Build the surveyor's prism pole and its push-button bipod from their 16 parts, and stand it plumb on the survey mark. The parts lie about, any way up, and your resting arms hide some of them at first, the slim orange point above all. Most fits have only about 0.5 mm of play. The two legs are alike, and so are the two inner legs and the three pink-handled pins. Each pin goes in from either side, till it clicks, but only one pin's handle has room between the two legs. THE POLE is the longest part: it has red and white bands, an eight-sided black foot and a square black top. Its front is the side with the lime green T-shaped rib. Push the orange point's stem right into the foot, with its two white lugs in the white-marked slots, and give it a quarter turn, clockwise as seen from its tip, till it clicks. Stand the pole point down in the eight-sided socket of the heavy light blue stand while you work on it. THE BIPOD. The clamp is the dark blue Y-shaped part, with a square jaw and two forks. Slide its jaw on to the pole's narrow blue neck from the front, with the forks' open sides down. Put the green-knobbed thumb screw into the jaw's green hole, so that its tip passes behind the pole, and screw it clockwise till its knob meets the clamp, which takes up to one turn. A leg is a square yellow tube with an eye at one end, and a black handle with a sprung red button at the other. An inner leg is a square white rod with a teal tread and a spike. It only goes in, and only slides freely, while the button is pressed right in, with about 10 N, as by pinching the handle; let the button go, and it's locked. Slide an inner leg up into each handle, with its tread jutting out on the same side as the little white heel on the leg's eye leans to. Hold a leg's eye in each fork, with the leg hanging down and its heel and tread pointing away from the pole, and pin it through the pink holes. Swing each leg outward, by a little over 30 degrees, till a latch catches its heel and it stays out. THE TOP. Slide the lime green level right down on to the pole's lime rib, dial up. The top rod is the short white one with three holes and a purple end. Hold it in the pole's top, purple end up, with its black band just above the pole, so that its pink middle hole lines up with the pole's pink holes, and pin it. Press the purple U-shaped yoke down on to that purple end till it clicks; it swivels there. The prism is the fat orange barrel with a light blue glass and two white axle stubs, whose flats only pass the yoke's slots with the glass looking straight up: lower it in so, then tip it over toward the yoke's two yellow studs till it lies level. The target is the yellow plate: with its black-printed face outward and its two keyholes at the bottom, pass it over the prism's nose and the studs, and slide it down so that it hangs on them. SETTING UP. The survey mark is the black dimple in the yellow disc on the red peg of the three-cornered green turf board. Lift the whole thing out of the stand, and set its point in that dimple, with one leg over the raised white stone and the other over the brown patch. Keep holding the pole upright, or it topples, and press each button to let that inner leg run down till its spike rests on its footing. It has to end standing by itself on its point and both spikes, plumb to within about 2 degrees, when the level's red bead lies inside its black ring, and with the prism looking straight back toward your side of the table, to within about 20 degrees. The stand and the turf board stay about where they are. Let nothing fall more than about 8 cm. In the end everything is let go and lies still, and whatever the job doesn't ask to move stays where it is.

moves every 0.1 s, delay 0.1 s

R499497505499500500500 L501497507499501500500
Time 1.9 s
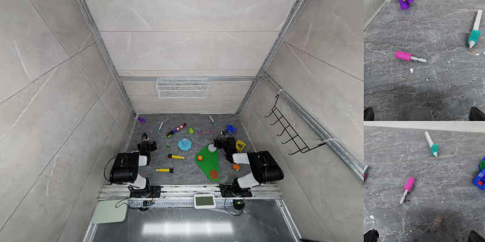C550 R582711375492549587600499510095 L426716369478553582597508521096

R498493511498500500500 L503493513498501500500
R497482523496500500500 L507481528496503499500
R495469535495500500500 L510471539495504499500
R494459537493499499500 L515462541493506498500
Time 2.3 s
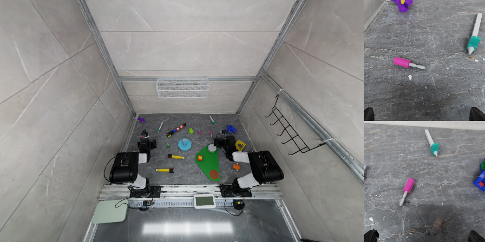C550 R581707381492552585600499509095 L426711377479554581598507520096

R495459532490499499500 L519460536489507498500
R496461520486499499500 L521459524486508497500
R496461512484499498500 L522457516485508498500
R497458502483499498500 L523456504484508498500
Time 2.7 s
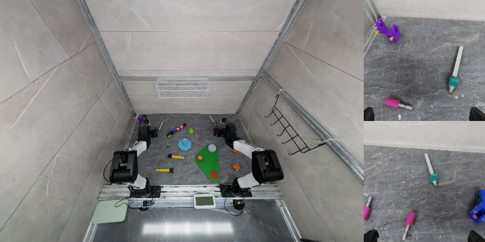C550 R580690393493556583600499509095 L431693391486558580599506513096

R497456495483499498500 L523453496483508498500
R497455484483498498500 L523449485483508498500
R498454477482498498500 L522446478484508498500
R499453467482498498500 L521447467483508499500
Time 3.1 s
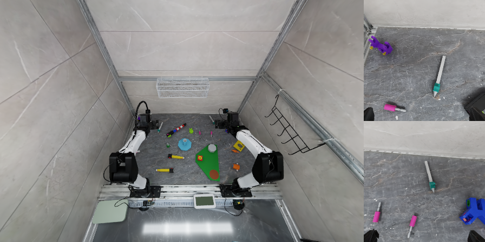C550 R580673394493565576600499510095 L437674393493566575600504506096

R500450461483498499500 L520448459483508499500
R500454452483498499500 L518449450484507499500
R501456445483498499500 L517453444484507499500
R502459438483498499500 L515457437484507499500
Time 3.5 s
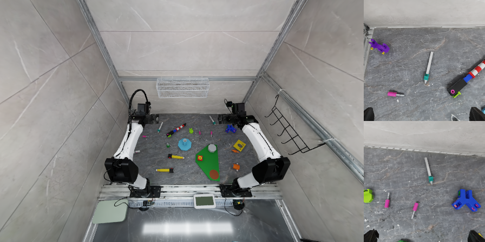C550 R580654386494573568599499510095 L443655385498574568600503499096

R503460433483498499500 L513458433485507499500
R503465430484498499500 L511464430486507499500
R503469429485498499500 L510468428486506499500
R502483443487498499500 L507481442488505500500
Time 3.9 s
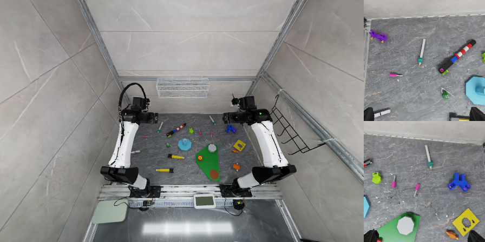C550 R581641372494579561599499511095 L446642372503579562600501494096

R502493458490499500500 L504491457490504500500
R501499471492499500500 L502500470492502501500
R500499479494499500500 L502500478494502501500
R499494483497499500500 L502496482496502500500
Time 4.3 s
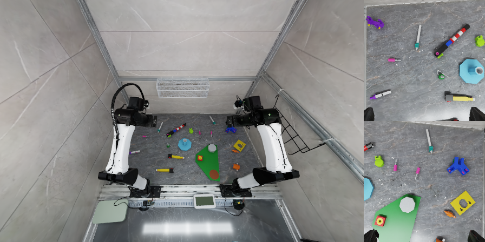C550 R582638361494584553599499511095 L447638360505584554600500491096

R499493487 L502494485
R498495490 L502496489
R498496492 L502498492
R498496493 L502498493
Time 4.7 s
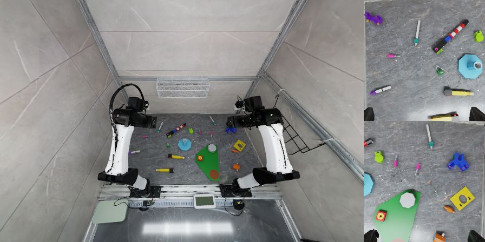C550 R582638359494585552599499512095 L447637358505585553600500491096

R498495494 L502498494
R499495494 L502497495
R499495495 L501497496
R499496496 L501497497
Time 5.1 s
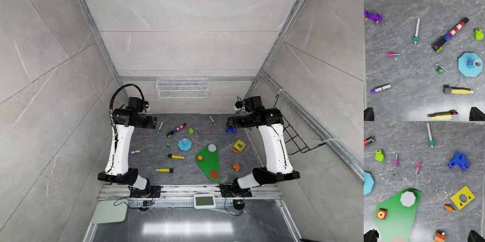C550 R582637358494585552599499512095 L448637357505585552600500490096

R499497498 L501499498
R499498499
hold
hold
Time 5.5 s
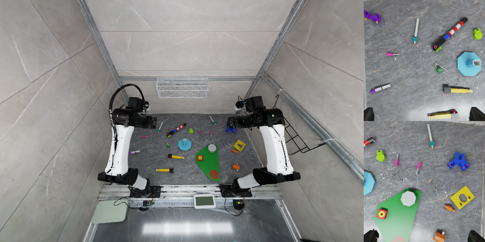C550 R582636357494585552599499512095 L448637357506585552599499490096

hold
R501503500499502501500 L503505504500502500500
R503506500498504502500 L506511509500503500500
R505512500497509503460 L513522518499507501460
R507518500495512504460 L518528527500509501460
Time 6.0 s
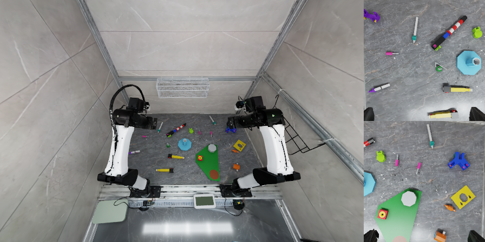C550 R582637357494585552599500511086 L449638356507586551599499488087

R507520501495513504463 L518527530501509501463
R509519504496514505483 L519527534502510500484
R510519506497516505491 L520529537503510500492
R511519506497517505500 L522534539502511500500
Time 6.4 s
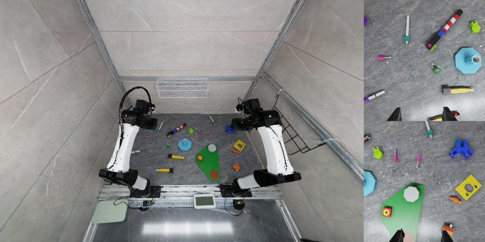C550 R583643355495589546600506499040 L454647362511587549598500478041

R511520506497518504500 L523537540501512501500
R512520505497518504500 L523536541502512500500
R513521505497519504500 L523536540502512500500
R514520505497519504500 L524537538502512500500
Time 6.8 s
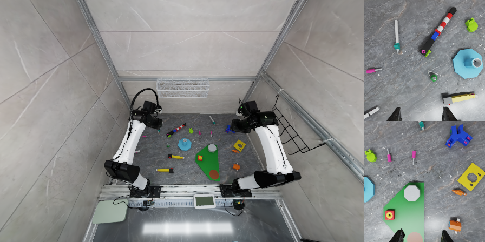C550 R584648355497590543598510485040 L460657370515587546595500469041

R514520505497519503500 L524537538502512500500
R513521505497519503500 L524538537502512500500
R513522504497519503500 L524538537502512500500
R514522503497519503500 L524539536501513500500
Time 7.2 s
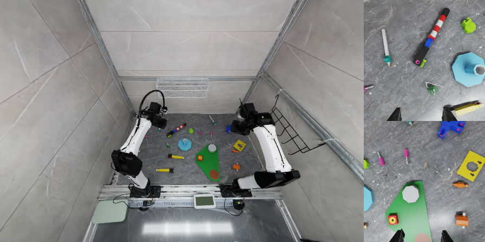C550 R587654356500592539594513468040 L466667379520587544591500459041

R514521503497519502500 L524539535501513500500
R514521503498519502500 L524540534501513500500
R514522503497519502500 L524538533502512499500
R515523502497519502500 L524537534502512499500
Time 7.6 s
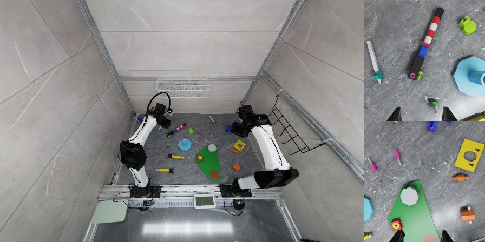C550 R589660356503594535587514453040 L472679388524588540586500449041

R515522502497519502500 L524535534503512499500
R514524502497519501500 L525535535503513499500
R514524502497519501500 L525533535503513499500
R515524502496519501500 L525533535503513498500
